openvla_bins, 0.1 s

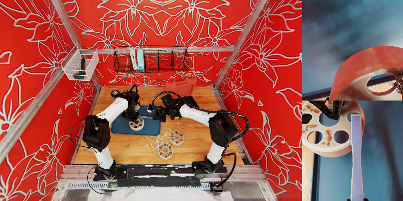R 19 121 861, -67 39 63, 12 -78 61, 12. L -132 144 871, 3 62 78, 92 28 -26, 41. Camera 865, -2 -64 -77

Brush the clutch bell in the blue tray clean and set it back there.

128 128 124 128 128 129 0 128 128 128 128 125 124 56
